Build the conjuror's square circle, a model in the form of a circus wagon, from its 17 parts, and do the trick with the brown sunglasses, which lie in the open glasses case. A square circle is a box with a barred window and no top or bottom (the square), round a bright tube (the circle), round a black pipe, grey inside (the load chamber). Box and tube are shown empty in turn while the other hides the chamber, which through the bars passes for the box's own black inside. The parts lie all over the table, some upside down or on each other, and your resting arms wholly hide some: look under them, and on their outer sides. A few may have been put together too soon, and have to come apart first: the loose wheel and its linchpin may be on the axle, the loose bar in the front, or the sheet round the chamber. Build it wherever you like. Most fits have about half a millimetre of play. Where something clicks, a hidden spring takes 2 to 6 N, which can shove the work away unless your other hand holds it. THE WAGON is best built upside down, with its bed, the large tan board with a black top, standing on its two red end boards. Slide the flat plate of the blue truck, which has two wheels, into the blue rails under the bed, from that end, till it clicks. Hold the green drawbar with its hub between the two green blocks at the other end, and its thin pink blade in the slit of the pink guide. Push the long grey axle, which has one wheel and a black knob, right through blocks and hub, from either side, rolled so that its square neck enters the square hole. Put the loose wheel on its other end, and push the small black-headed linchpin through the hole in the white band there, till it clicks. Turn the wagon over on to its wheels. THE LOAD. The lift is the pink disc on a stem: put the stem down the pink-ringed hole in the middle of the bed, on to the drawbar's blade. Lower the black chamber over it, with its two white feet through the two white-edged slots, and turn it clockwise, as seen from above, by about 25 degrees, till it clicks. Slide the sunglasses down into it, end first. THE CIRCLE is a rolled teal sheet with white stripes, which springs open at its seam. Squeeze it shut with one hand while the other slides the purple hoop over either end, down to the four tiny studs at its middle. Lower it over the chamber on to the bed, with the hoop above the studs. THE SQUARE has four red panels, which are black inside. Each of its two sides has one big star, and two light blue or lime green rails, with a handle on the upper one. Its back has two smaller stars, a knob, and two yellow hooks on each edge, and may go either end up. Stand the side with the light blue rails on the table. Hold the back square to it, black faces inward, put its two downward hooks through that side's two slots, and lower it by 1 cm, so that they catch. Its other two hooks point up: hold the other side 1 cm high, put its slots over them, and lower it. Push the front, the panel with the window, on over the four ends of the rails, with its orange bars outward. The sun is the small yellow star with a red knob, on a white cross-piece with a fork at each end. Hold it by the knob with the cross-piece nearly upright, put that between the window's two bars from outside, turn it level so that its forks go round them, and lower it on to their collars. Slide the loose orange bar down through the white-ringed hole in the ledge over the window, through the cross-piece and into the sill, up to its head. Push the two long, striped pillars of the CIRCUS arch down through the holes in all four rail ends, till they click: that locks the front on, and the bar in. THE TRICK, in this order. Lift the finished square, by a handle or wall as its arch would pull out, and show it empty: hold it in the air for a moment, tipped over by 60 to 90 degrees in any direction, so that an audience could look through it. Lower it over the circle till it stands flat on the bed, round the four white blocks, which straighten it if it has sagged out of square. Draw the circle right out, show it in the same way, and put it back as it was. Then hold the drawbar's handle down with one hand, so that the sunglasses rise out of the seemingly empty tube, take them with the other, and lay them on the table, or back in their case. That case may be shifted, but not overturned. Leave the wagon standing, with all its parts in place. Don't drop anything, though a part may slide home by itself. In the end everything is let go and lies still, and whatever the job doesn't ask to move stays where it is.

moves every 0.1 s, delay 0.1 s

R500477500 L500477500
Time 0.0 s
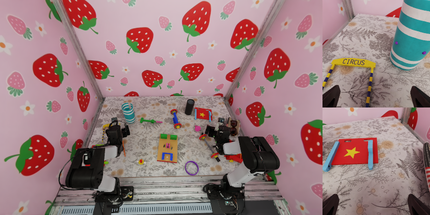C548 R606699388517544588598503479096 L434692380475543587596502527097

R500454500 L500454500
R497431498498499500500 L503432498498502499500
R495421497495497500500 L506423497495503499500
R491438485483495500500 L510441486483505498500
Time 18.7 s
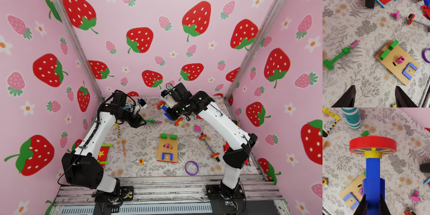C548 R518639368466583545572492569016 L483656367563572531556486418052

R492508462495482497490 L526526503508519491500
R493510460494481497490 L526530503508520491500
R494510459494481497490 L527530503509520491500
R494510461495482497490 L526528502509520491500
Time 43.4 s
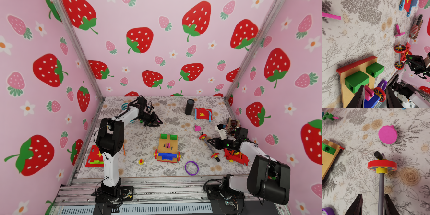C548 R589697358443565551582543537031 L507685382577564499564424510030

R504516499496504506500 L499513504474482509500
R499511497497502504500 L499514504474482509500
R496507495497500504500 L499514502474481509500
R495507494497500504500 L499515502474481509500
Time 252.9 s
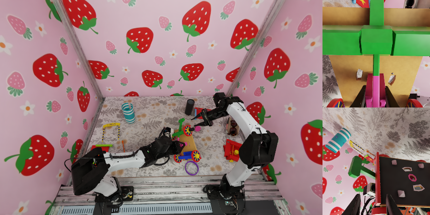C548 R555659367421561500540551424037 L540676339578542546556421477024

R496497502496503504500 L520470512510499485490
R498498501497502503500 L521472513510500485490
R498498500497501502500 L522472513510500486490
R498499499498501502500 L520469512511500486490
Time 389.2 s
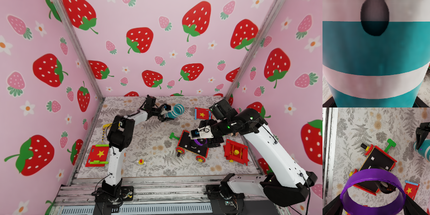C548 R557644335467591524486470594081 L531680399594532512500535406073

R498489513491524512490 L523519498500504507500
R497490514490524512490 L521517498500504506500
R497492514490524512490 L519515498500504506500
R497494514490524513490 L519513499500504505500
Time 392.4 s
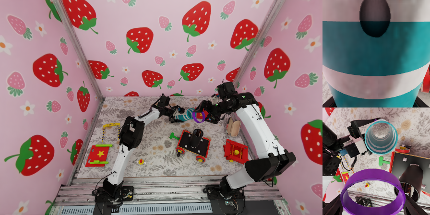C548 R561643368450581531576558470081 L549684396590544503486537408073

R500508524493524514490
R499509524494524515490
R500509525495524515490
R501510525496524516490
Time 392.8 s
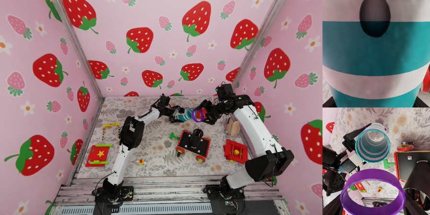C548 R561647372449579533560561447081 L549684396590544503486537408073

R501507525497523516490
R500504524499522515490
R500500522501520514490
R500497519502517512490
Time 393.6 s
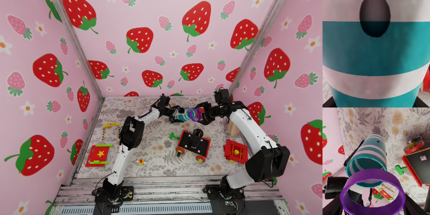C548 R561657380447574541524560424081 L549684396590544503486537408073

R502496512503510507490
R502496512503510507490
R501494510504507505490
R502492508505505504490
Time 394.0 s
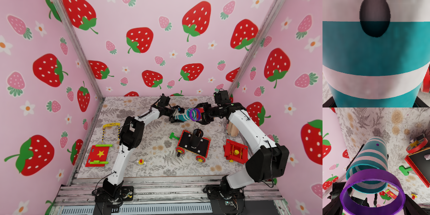C548 R562658382447573543516558420081 L549684396590544503486537408073

R502490507506503502490
R502491506506502502490
R502492505506502501490
R502492505506502501490
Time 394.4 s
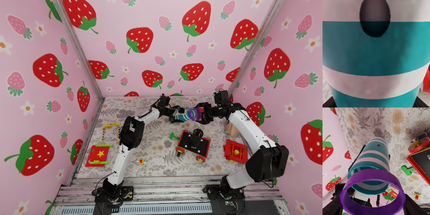C548 R561658382446572544513559420081 L549684396590544503486537408073

R502492504505501501490
R502494504504501500490
R501497503
hold
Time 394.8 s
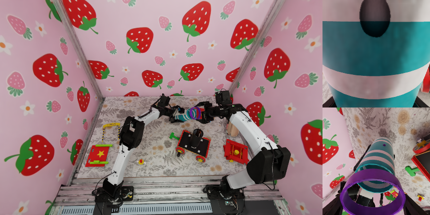C548 R562656384446569548511563423081 L549684396590544503486537408073

hold
R501502499
R500502499
hold
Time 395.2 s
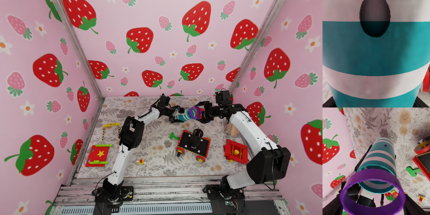C548 R562656384446569549511563423081 L548684396590544503486537408073

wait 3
R498502500
R497504501499499500490
R495506501499498500490
R494507502
R495507502
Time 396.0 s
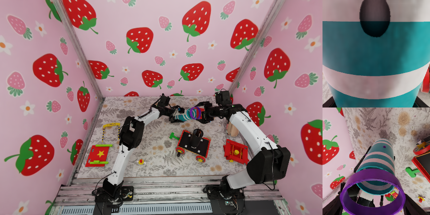C548 R562656384447569549511563423081 L548684396590544503486537408073

R495506501
R495505501
R495505501
R495505501
R496505501
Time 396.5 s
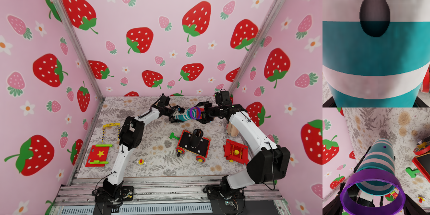C548 R562657384447569549511563423081 L548684396590544503486537408073

R497505501
R498504501
R499502501
R499501500
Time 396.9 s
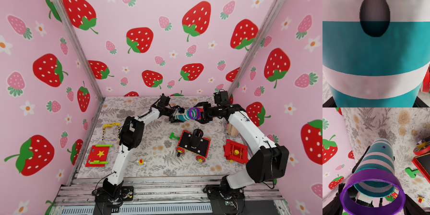C548 R561658384446570548512562422081 L548684396590544503486537408073

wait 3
R499502501
R498504501
R497505502
R497506503
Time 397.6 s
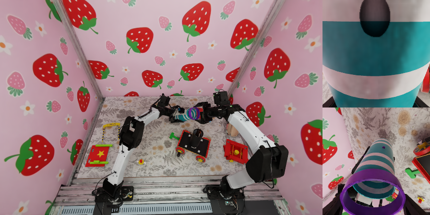C548 R561659384446570547512562423081 L548684396590544503486537408073

R496504505
R496503505
R496501505499500499490
R496499506498501498490
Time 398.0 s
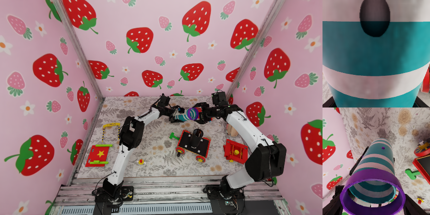C548 R559660385446570547513562423081 L548684396590544503486537408073

R496500506495501495490
R496499505492501492490
R498500503490501490490
R499500501490501489490
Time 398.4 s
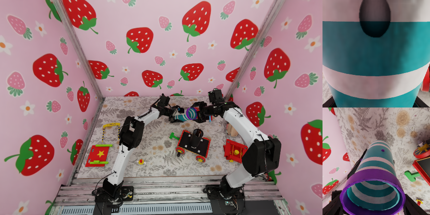C548 R557662388450576541517555418081 L548684397590544504486537408073

R501499499493501491490
R503499497495501494490 L502499499
R503500496497501496490 L503499498
R503500497498501497490 L503499498
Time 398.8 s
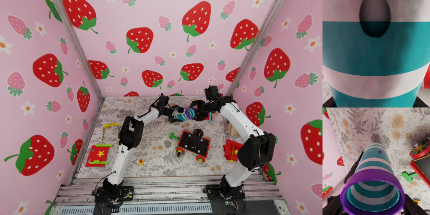C548 R557662388454580538520551416081 L547684397590544504487536408073

R502500497 L503499498
R501499497 L502499499
R501499498
hold
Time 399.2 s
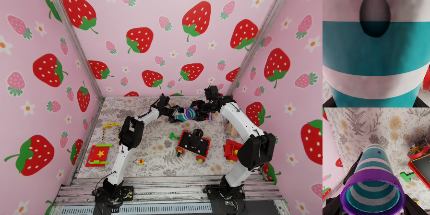C548 R558662388456582537520549415081 L548684396590544504486537408073

hold
L499499501
L499499502
hold
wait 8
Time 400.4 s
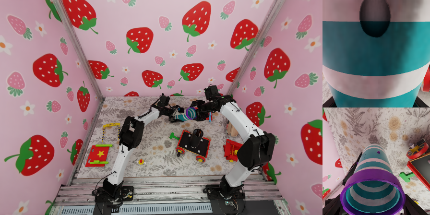C548 R558662388457582537520549415081 L548684396590544504486537408073

R500502500 L501498499500501499500
R500503499499500500490 L502495498
R498507501 L502495498
R496511503 L502496498
R494515504 L501497498
R493518505 L501498498
R493520506 L501498498
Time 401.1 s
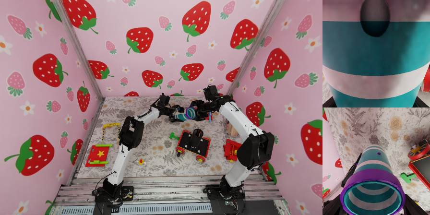C548 R557663389457582537521549416081 L548683397590543504486537408073

R493521506 L501499498
R492522507 L501499498
R493520506 L501499499
R494519506
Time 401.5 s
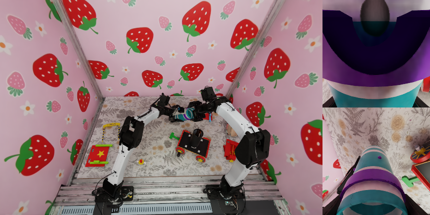C548 R554668391457582537522549416081 L548683396590543503486537408073

R495519506
R494519506
R495519506
R496515504
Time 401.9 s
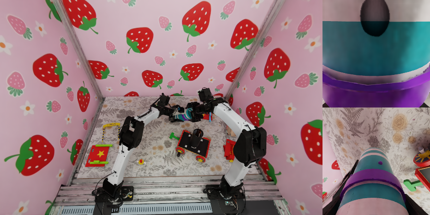C548 R552671392457582537522549415081 L548683396590543503486537408073

R497513503
R497513503
R497514504499501501490
R497513503
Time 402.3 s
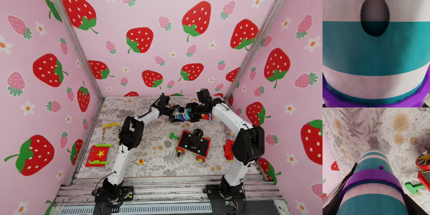C548 R551673393457582537521549415081 L548683396590543503486537408073

R499509502 L498502501
R500505501 L497504502500499501500
R500505501 L497504502
R500505501 L497504502
R500505501 L497504502
R500505501 L497504502
R500505501 L497504502
R500505501 L497503501
R500505501 L498503501
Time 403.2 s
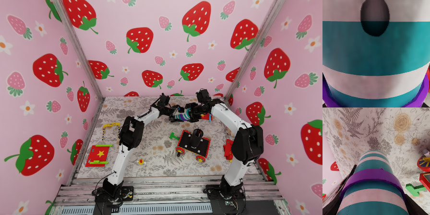C548 R551674394456582537521549415081 L548683397590543504486537408073

R501505500 L499503500
R501504499 L499502500
R502503499
R502502499
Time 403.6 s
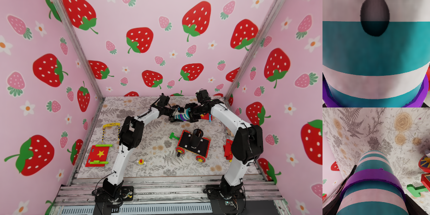C548 R551675394456582537521549415081 L548684397590544504486537408073

R502501499
R501501499
R501501499
R501501499
R501501499
R501501499
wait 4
R500501499500500500516
R500501499500500500516
R500501499500500500512
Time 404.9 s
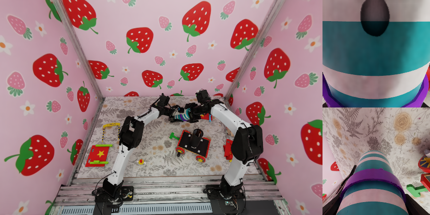C548 R551676394456582536521548415095 L548684397590544504486537408073

hold
R500497501
R500497501
R502493500
R503490499
R509479494
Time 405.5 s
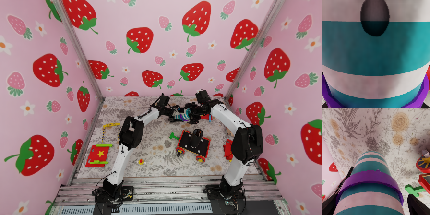C548 R551676394456583535521547414096 L548684397590544504486537408073

R514467489
R519455486
R521447483504499500500
R520444481505498500500
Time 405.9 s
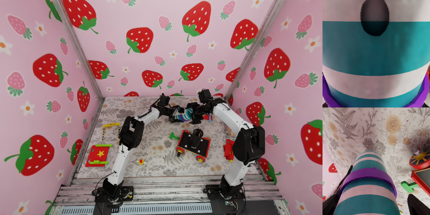C548 R555672391457584534519545413096 L548684396590544503485537408073

R519447480504498500500
R513462484503498500500
R508474489502498500500
R503484492502497500500
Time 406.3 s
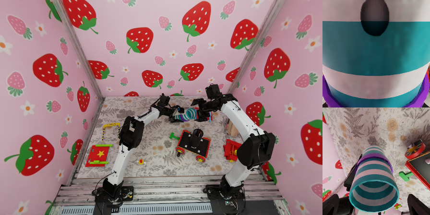C548 R560661387457583535519547414096 L548684396590544503485537408073

R501485496503497501500
R501485499504498501500
R501484500505498501500
R501485501505499501500
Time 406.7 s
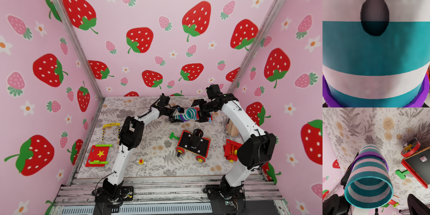C548 R560660386457584534520545413096 L548684396590544503485537408073

R501488500504499501500
R500492500
R500497500
hold
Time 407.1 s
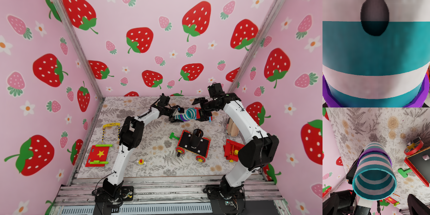C548 R560657386456582536521549415096 L548684396590544503485537408073

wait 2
R498491490503495495500
R497480480506490490500
R497472473509487485500
R497469468511485482500
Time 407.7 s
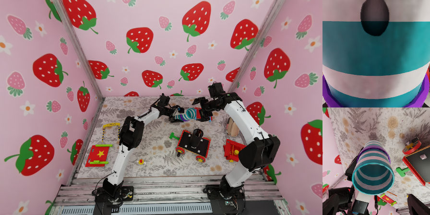C548 R560654383457582536527550418096 L548684396590544503485537408073

R499478467511485480500
R502489468509486479500
R503497470509486478500
R503501471509486478500
